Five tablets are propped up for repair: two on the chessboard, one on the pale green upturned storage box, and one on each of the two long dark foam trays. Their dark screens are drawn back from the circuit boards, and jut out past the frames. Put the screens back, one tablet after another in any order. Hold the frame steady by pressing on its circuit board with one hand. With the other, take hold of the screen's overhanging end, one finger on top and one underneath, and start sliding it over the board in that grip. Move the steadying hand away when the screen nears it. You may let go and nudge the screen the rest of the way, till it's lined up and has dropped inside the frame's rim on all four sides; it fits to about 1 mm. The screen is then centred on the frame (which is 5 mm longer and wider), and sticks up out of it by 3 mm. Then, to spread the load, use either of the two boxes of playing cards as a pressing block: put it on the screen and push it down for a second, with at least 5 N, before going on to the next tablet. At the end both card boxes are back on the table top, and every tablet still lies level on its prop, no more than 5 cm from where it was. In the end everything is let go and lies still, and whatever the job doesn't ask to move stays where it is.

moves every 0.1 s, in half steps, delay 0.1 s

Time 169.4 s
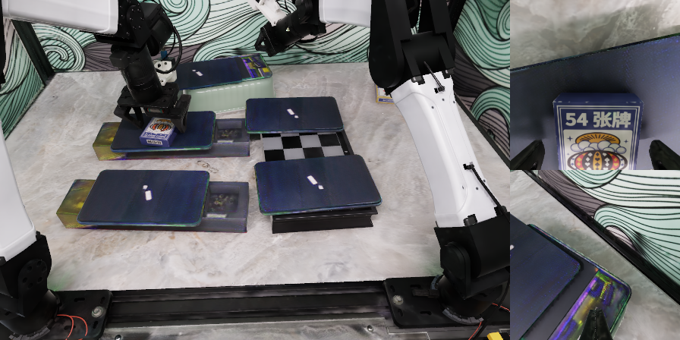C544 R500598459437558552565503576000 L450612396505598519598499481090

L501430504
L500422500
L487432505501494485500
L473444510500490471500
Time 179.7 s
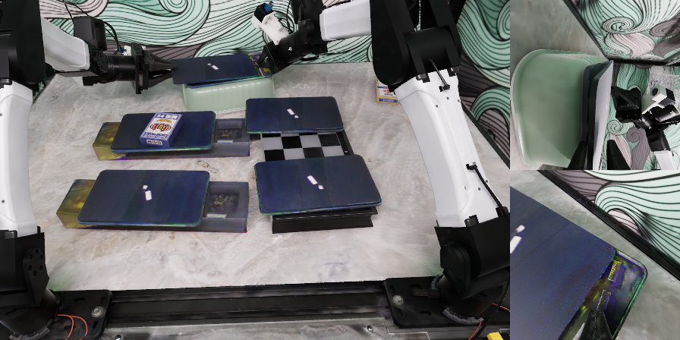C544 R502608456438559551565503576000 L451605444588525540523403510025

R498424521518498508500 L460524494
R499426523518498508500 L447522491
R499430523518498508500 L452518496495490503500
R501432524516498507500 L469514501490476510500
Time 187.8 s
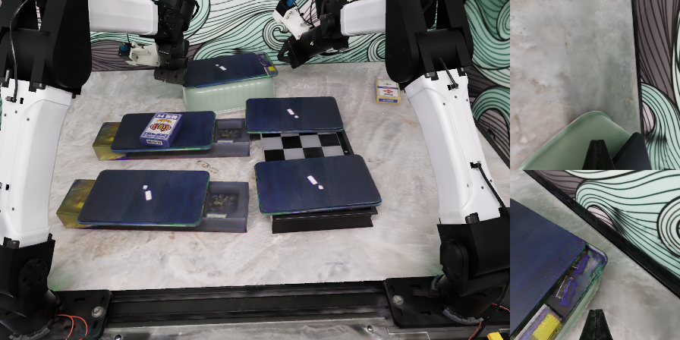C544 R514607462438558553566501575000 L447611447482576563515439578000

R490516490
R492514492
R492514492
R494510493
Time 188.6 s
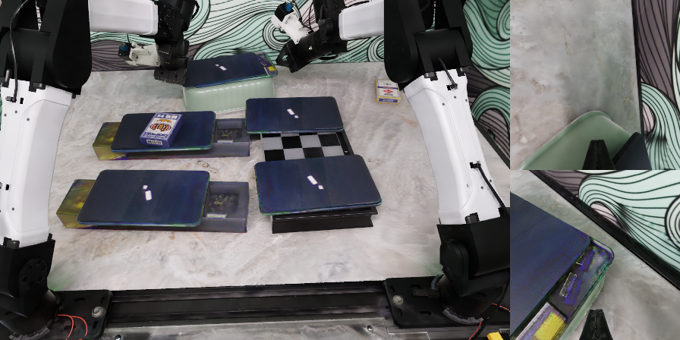C544 R513609461437558552565502576000 L447611447482576563515439578000

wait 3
R493502497
R487502497
R483502496
R481502496
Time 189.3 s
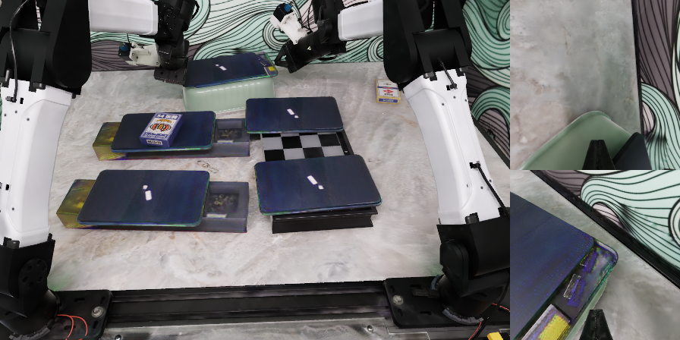C544 R512609460436557552565503576000 L447611447482576563515439578000

R485502497 L505498503
R483504498 L510498506
R481504496 L516498507
R480504494 L523498509
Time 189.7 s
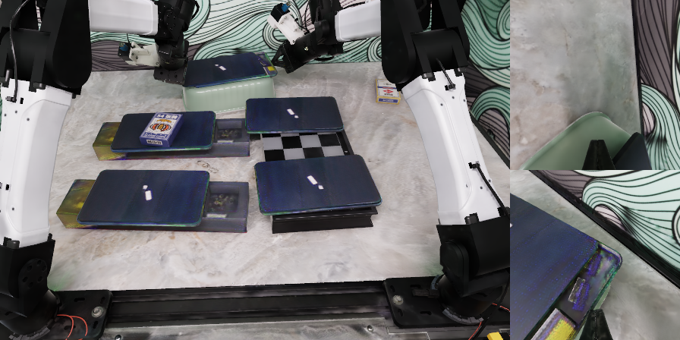C544 R511609460436557552565503576000 L447611447481575563514439578000

R480504494 L522496507
R482504492 L526496507
R482504492 L526498505
R482504492 L528498506
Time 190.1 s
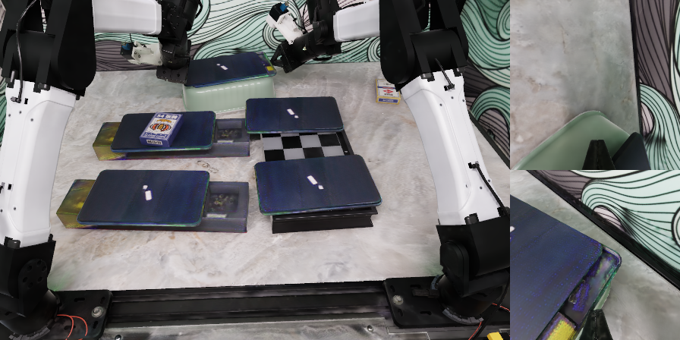C544 R510609460437557553566503575000 L448611448480575563514439578000

R484504491 L528498506
R484506491 L526498505
R484506491 L521500504
R484506491 L519502504
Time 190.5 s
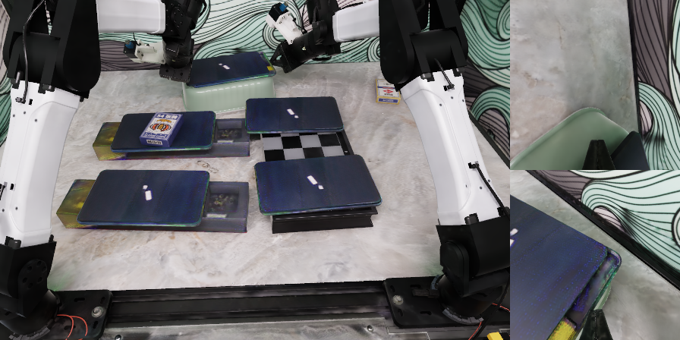C544 R510609460437557553566503575000 L450610448479575563514439578000

R486506491 L517502504
R488506492 L519502504
R492506492 L517502502
R494506493 L515504501
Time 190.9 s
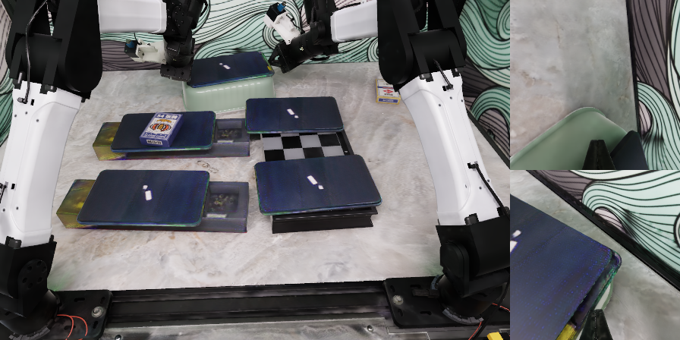C544 R509609460438557554566502575000 L450610449479575563514439578000

R494506493 L515502501
R494506493 L512502499
R497506495 L506502501
R499504494
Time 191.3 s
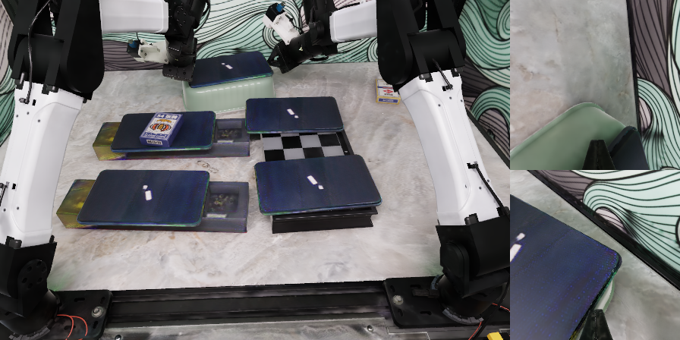C544 R508609460437557553566502575000 L452610449480575563515439578000

R501504496
R501504496
R499504496
R501504496
R499504496
R499504496
R501504496
R499504496
R499504496
R500502498
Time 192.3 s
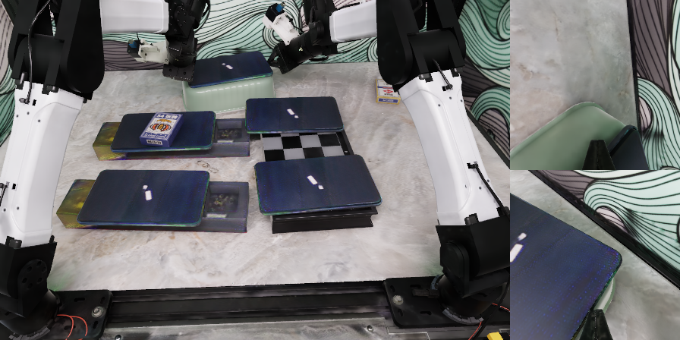C544 R508609460437557553566502575000 L452610449480575563515439578000

hold
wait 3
R509498502 L489474496
R519496504 L478446493
R522496506 L476438493
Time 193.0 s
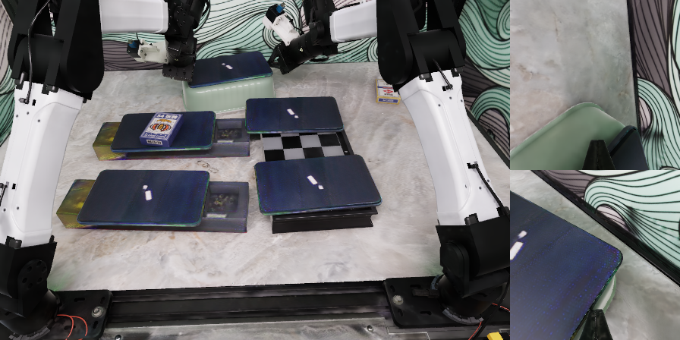C544 R508610459437558552565503576000 L451610449481575563514439578000

R536480506 L476416491502514510500
R553462507506502499500 L476392493505526521500
R569444497508504498500 L478390482508536527500
R585424488512506497500 L475394471509538531500
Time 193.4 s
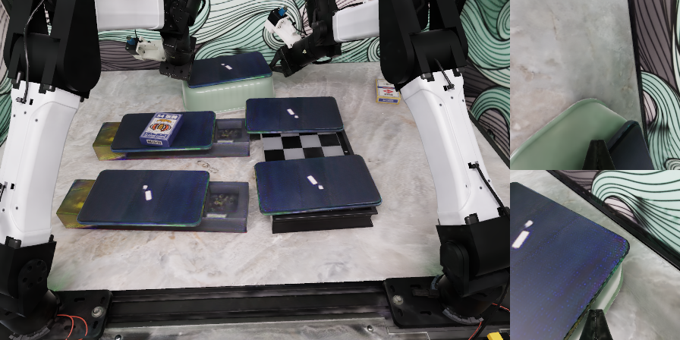C544 R509612456435560546562509578000 L452609448486578561522442578000

R577406496518508498500 L473410471510530528500
R582374503528510498500 L474424467512530528500
R584364500533510499500 L475432460513532530500
R576384500530510498500 L473436463512526526500
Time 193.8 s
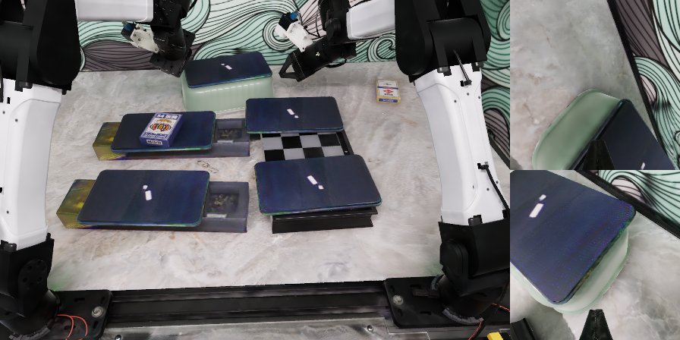C544 R516611448434563541561514578000 L452604442490577563542446573000

R579388495530510498540 L476426464516528525540
R582394490528512496540 L482422463520532526540
R574406494526512496540 L480430465518526525540
R578398491528512496540 L484432463518530525540
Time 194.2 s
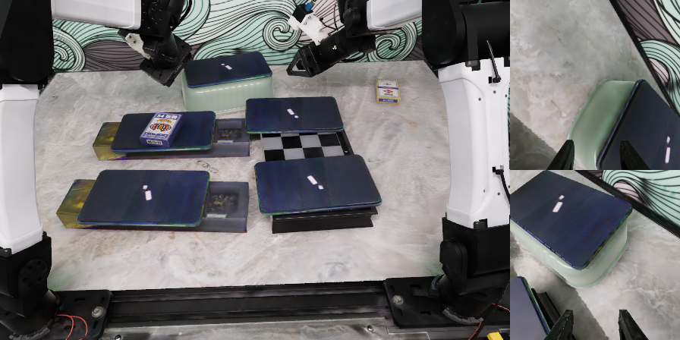C544 R523604441433562541561514578043 L450604433493577563559452565043

R579396485530510496540 L486434464518532527540
R573408486527510494525 L482440465515526523525
R572408491527510494508 L483440461516530525509
R567414489527510494500 L484440456519534529500
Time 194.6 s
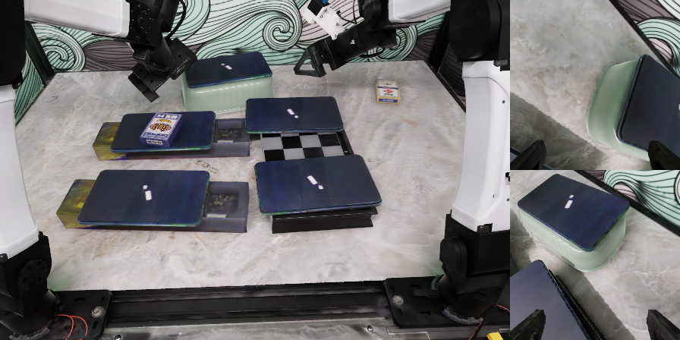C544 R529597434433561542561513578089 L450603426498577564573457553089

R559428497523510495500 L483448442517540531500
R551436509523512493500 L485448440517544533500
R542440524523512493500 L486450444517546533500
R538448524523512493500 L486456444518546535500
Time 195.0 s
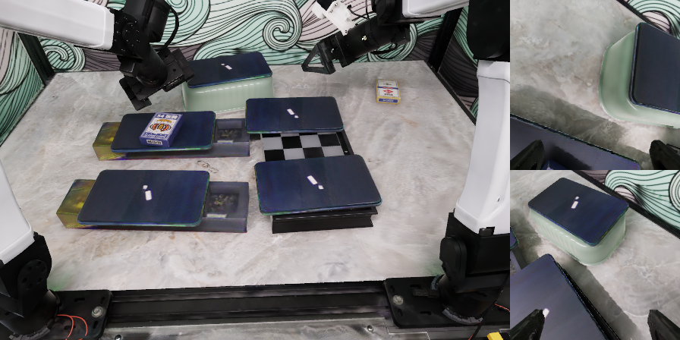C544 R532594430432560542561513578090 L450603415503576564587466535091

R538446526523512493500 L488462443516546535500
R538446526525512493500 L488466445515544533500
R537448527523510493500 L486464466516532525500
R527462523519508494500 L486466474517528523500
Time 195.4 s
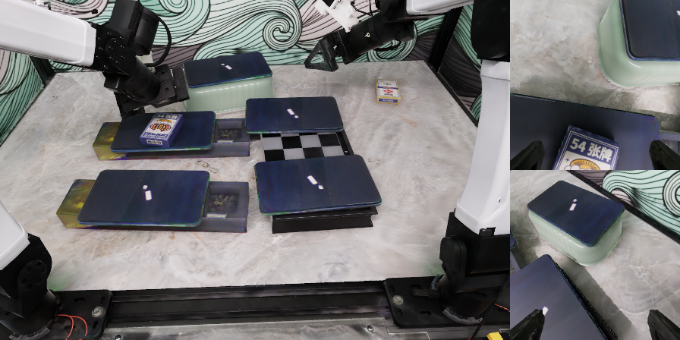C544 R534591431434559546562510578090 L450604405509577563597478512091

R514484517511506495500 L486470481517524521500
R505498511505504497500 L485474479517522521500
R501502506 L486470481516518519500
R498504500 L486464493515512513500
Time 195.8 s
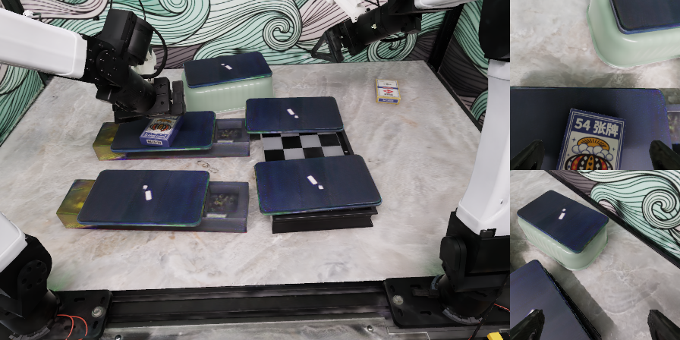C544 R537586434437557552565503576090 L450606399512578562599486498091

R498506498 L485464497515510513500
R497506497 L485468499515512513500
R497506497 L483474496516514515500
R497506497 L482474494514514515500
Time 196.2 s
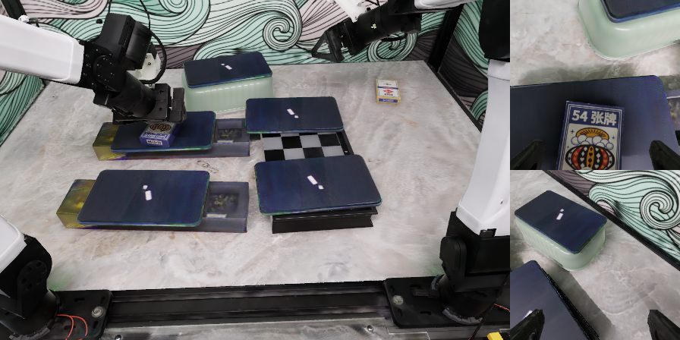C544 R537586434437557553565502576090 L451606397514578561599490489091

R498504498 L483472496516514515500
L484466501515508511500
L483466506516504509500
L482462510516498507500
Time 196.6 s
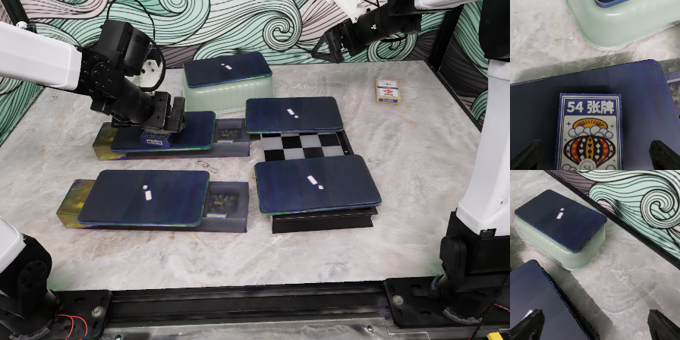C544 R537587434437557552565502576090 L451608395516578560598495480091

L482462510515496505500
L480462511513494505500
L480462511513494503500
L484468510513496503500
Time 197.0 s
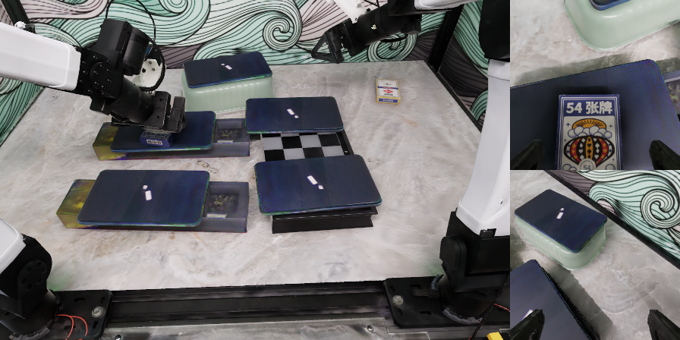C544 R537587434437557552565502576090 L451606395517577561598496479091

L487480507509496504500
L487494505503496503500
L490502502
L494504499
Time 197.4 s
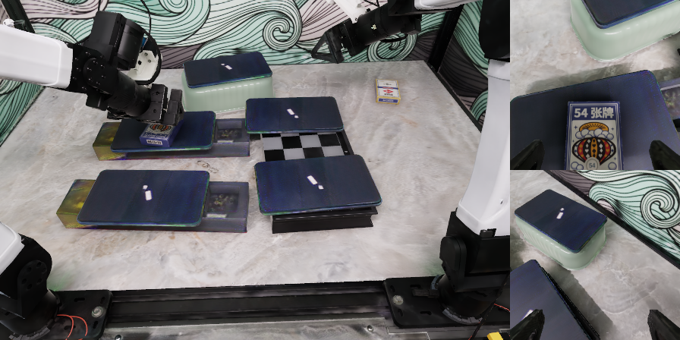C544 R537587434437557552565502576090 L450603396516574565598498479091

L498504498
hold
hold
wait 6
L502516500
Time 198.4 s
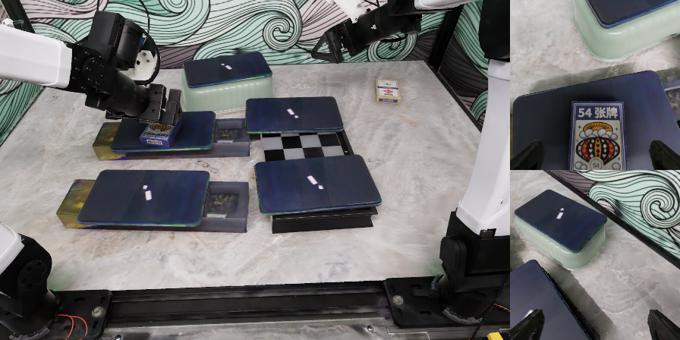C544 R537587434437557552565502576090 L449603396515575565598498480091

L502528500
L502534502
L503528505
L506518509
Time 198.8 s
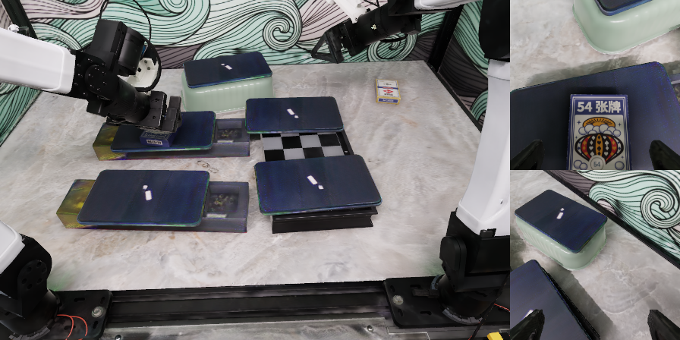C544 R537587434437557552565502576090 L449607395514576563598498480091

L507510513505500497500
L506514511506500499500
L506518509
L506520509
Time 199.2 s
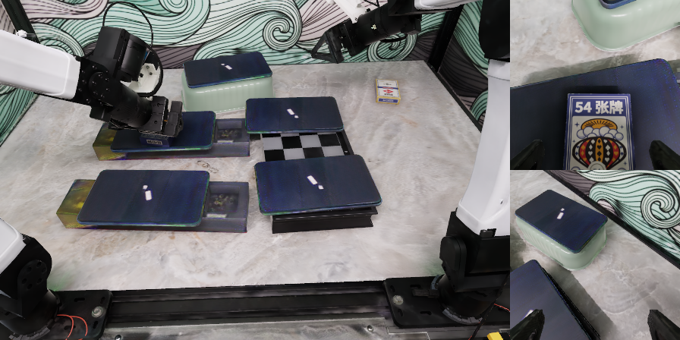C544 R537587434437557552565502576090 L449609395514576563598498480091

L506516509
L506508509
L506502509
L506500509
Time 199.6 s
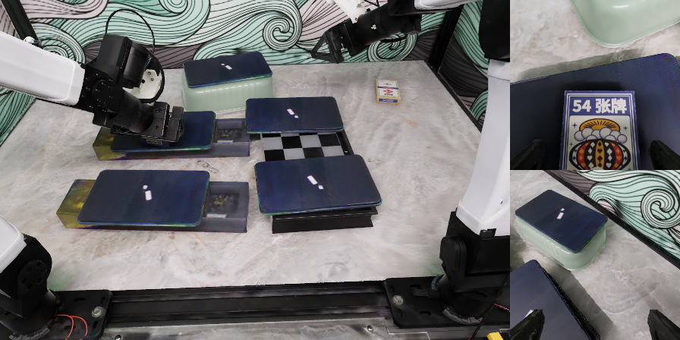C544 R537587434437557552565502576090 L449612395514576563598498480091

L506500507
L506502507
L505502505
L503502505
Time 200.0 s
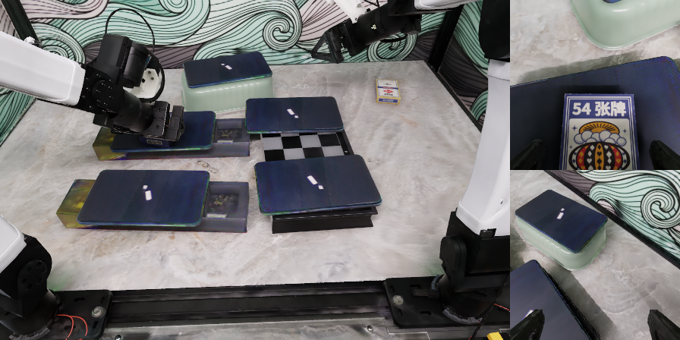C544 R537587434437557552565502576090 L449612396514575564598498480091

hold
hold
hold
hold
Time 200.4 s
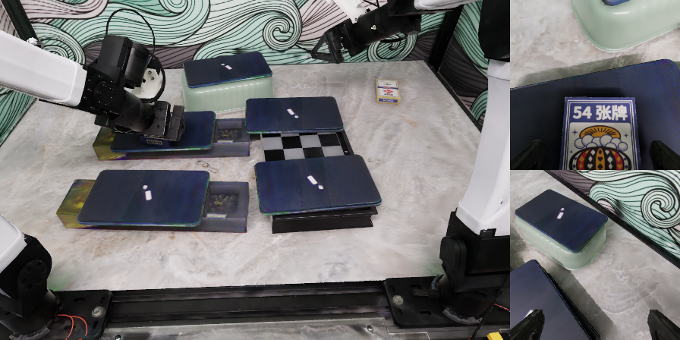C544 R537587434437557552565503576090 L449612397514575565598499481091

hold
hold
L502502498500502498460
L503502497500502498460
L503500497500502498477
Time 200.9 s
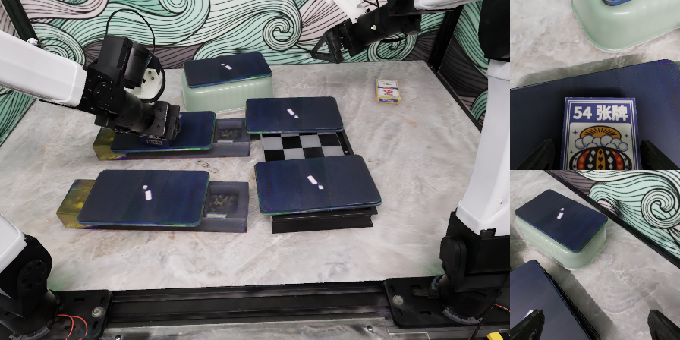C544 R537587434437557552565503576090 L449612397514575565598498480067

L502500498500502500490
L502500498500502500490
L502500498500502500490
L502474498
L502448500
L510430516
L520414537
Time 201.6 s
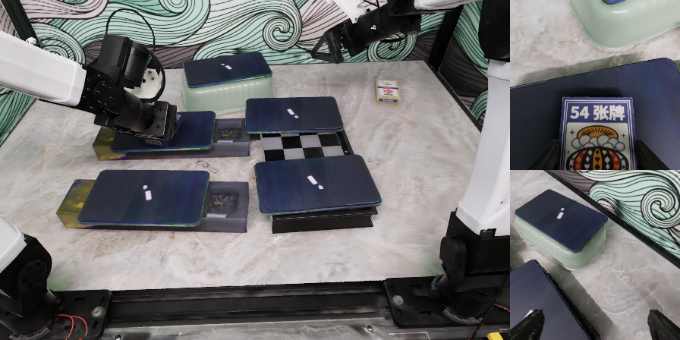C544 R537587434437557552565503576090 L449612396514576563598499480061

L537404566505500497490
L549400592513500495490
L552406599517500494490
L550414600517498494490
